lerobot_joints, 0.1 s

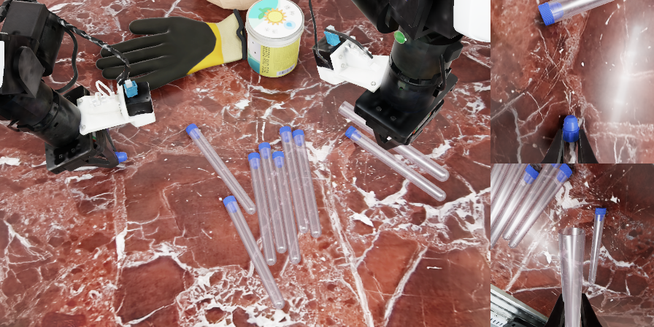R joints 30 96 74 -68 0 -19, 261 -162 121, 1 0 -100, 74 -67 1, 14. L joints -8 101 51 -31 23 66, 298 192 18, 8 -41 -91, -97 -23 1, 14. Camera -121 11 708, 51 -1 -86, 0 -100 0
{"right_j1.pos": 29.5, "right_j2.pos": 96.0, "right_j3.pos": 74.2, "right_j4.pos": -68.3, "right_j5.pos": 0.1, "right_j6.pos": -19.5, "right_grip.pos": 15, "left_j1.pos": -8.4, "left_j2.pos": 101.5, "left_j3.pos": 51.4, "left_j4.pos": -30.8, "left_j5.pos": 22.6, "left_j6.pos": 65.9, "left_grip.pos": 15}

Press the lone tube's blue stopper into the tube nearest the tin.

{"right_j1.pos": 29.5, "right_j2.pos": 96.9, "right_j3.pos": 75.2, "right_j4.pos": -68.4, "right_j5.pos": 0.2, "right_j6.pos": -19.3, "right_grip.pos": 0, "left_j1.pos": -8.4, "left_j2.pos": 99.1, "left_j3.pos": 53.7, "left_j4.pos": -35.4, "left_j5.pos": 22.6, "left_j6.pos": 65.9, "left_grip.pos": 0}
